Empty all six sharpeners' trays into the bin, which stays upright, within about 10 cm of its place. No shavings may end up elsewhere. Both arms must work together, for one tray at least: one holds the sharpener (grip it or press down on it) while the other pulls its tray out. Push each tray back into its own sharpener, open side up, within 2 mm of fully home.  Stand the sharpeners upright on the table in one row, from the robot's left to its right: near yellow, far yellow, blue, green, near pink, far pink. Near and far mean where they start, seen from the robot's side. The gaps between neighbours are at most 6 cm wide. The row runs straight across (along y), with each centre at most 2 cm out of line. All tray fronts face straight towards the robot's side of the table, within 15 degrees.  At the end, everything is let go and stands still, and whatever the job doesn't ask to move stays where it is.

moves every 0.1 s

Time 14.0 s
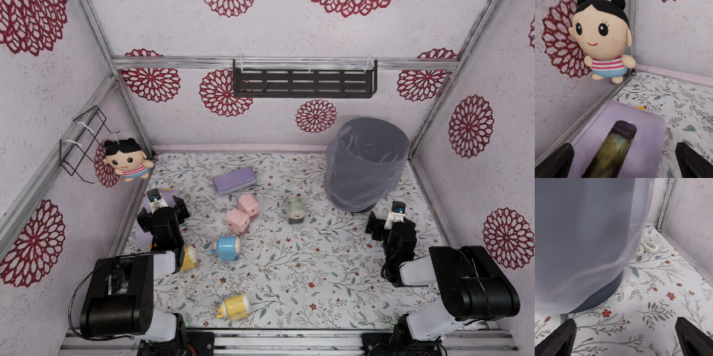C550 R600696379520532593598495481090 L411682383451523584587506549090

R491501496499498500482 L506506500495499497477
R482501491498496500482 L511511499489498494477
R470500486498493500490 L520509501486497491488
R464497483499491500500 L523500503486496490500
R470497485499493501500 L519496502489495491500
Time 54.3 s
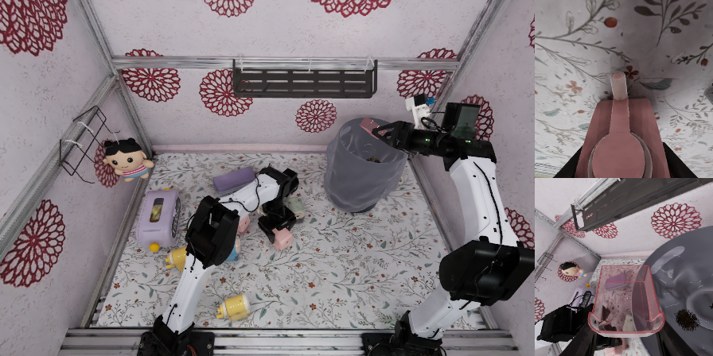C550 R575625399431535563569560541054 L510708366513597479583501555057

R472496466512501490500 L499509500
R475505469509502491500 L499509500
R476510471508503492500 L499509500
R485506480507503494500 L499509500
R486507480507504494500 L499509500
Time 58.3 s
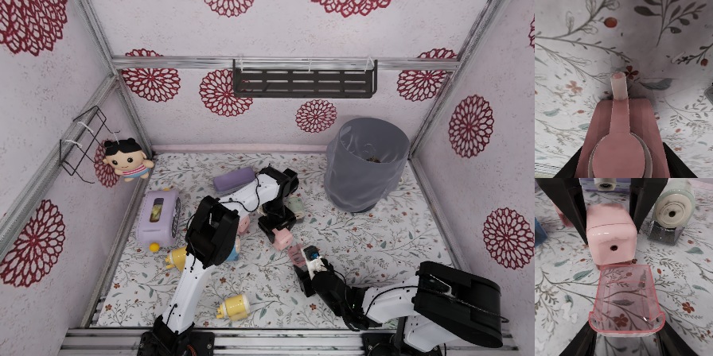C550 R527708342458549576587498549053 L510708366513597479583501555057

R501502504503503507500 L499509500
R499497504503503507500 L499509500
R500499504502503505500 L499509500
R502505504501503503500 L499509500
R502505504501504502500 L499509500
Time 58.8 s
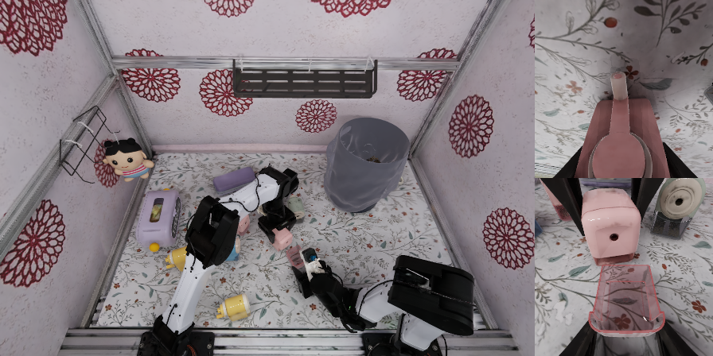C550 R527712343458549577587498549053 L510708366513597479583501555057

R500502504501503503500 L499509500
R499500504501503503500 L499509500
R499501504501503503500 L499509500
R501502504501503502500 L499509500
R503501503501503502500 L499509500
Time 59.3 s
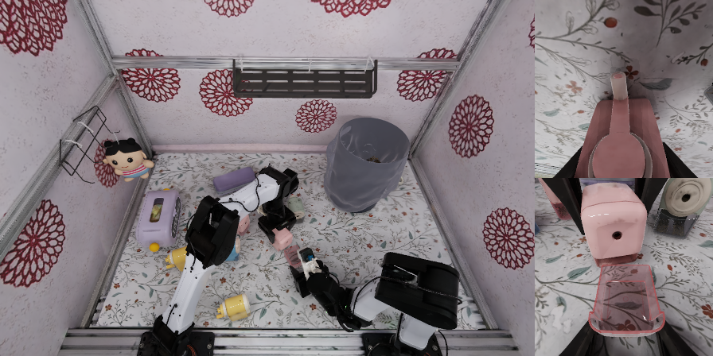C550 R525713344458548577588499548053 L510708366513597479583501555057

R505501501500503501500 L499509500
R506501500500503501500 L499509500
R506501500 L499509500
R506501500 L499509500
R506501500 L499509500
R506501500 L499509500
R506501500 L499509500
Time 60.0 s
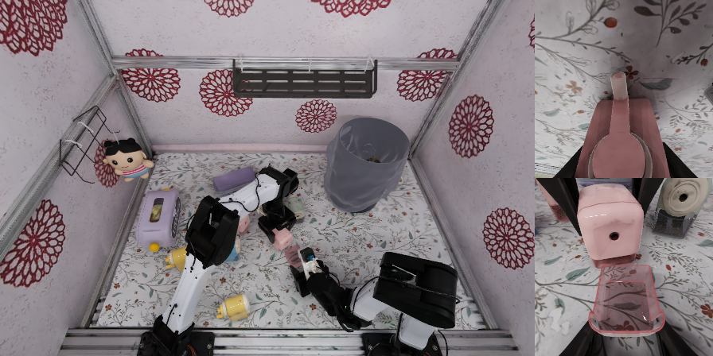C550 R525713344459548578588500547053 L510708366513597479583501555057

R504501500 L499509500
R503501500 L499509500
L499509499
L499509500
L499509500
L499509500
R496500503 L499509500
R492499507501499500500 L499509500
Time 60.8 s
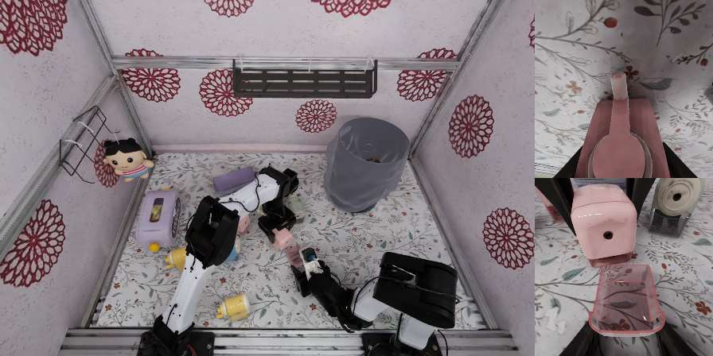C550 R526713344460547579589500546053 L510708366513597479583501555057

R492499507 L499509500
R490499508502499501500 L499509500
R489499507 L499509500
R489499506502498501500 L499509500
R489499506502498500500 L499509500
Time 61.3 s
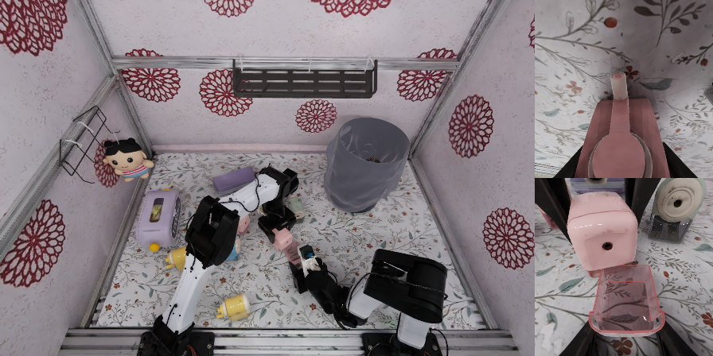C550 R524713347460545580590500544053 L510708366513597479583501555056

R488499506502498500500 L499509500
R489499505502497500500 L499509500
R490500505502497500500 L499509500
R491500504502497500500 L499509500
R491499503 L499509500
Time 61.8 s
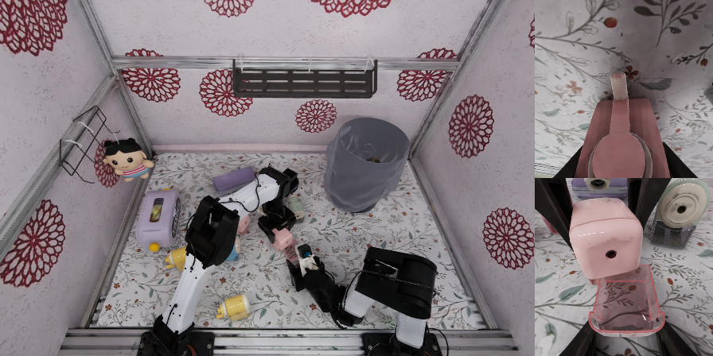C550 R523713349460542582590500544053 L510708366513597479583501555056

R492499502501497500500 L499509500
R493500501 L499509500
R494500501 L499509500
R494500501 L499509500
R494500500 L499509500
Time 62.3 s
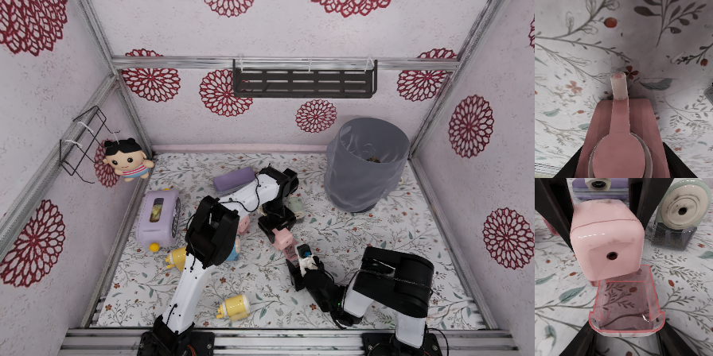C550 R522713349460541582590500544053 L510708366513597479583501555056

R494500500 L499509500
R495500500 L499509500
R496500499 L499509500
R498500499 L499509500
L499509500
